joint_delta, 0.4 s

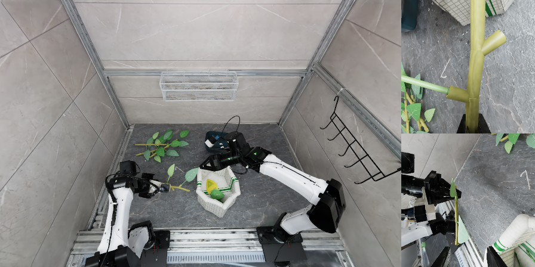R joints 41 85 73 -29 -38 28, 237 39 259, 4 86 -51, 53 -45 -72, 37. L joints 12 56 45 -62 34 112, 205 254 152, 36 -50 -79, -88 11 -47, 9. Camera -127 77 902, 65 -3 -76, -4 -100 1

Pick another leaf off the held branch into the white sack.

R491526489577452543501 L500500500500500500491
